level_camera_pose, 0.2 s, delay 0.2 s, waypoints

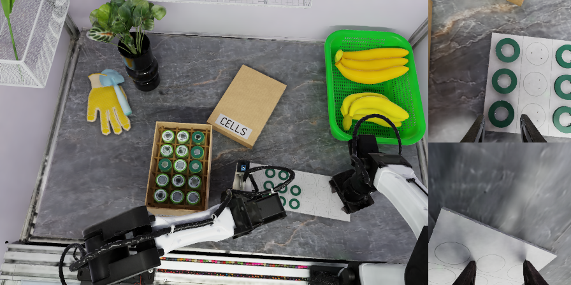R 358 883 152, -1 99 -11, 36 -9 -93, 50. L 75 866 162, 7 86 50, 100 -3 -9, 38. Camera 901, 0 94 34, 100 0 0
R589721288499599489536491407050 L519717290507586550600497491038

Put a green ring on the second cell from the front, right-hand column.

R590721288499599489535490407050 L519721290504588548600501490038
